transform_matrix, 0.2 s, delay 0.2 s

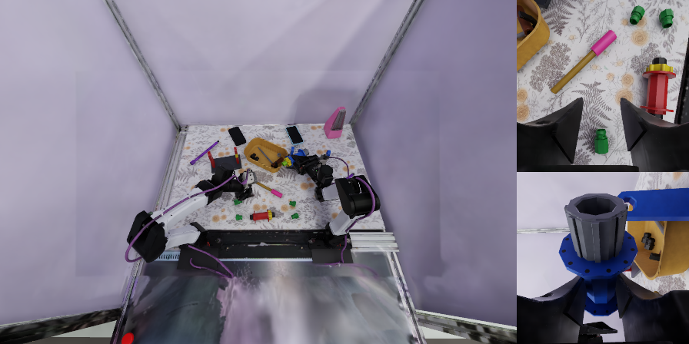R 374 -151 161, 87 49 -3, -2 -2 -100, 34. L 210 62 138, 23 -80 -55, -97 -24 -5, 49. Camera -174 11 958, 51 2 -86, 1 -100 -2
right matrix: 0.486 -0.022 0.874 0.374 -0.874 -0.017 0.486 -0.151 0.004 -1.000 -0.027 0.161; gripper: 0.034
left matrix: 0.088 -0.969 0.231 0.210 -0.543 -0.241 -0.804 0.062 0.835 -0.055 -0.547 0.138; gripper: 0.049

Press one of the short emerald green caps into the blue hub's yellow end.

right gripper: 0.000
left matrix: 0.039 -0.998 0.056 0.145 -0.610 -0.069 -0.789 0.120 0.791 -0.003 -0.611 0.095
